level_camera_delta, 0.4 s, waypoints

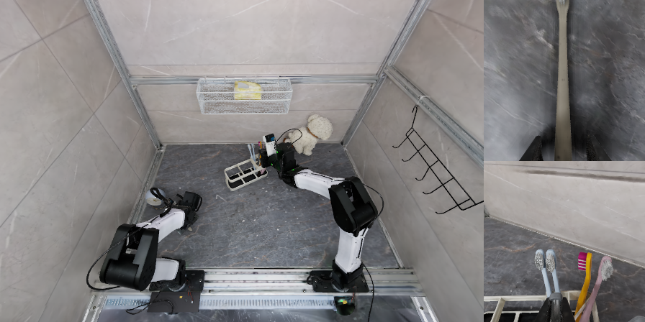R 89 683 643, -49 31 82, 87 7 49, 9. L -270 862 367, -32 91 27, 65 0 76, 33. Camera 877, 0 76 65, 100 1 0

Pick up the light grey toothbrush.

R500500500500500500519 L500500499500500500467
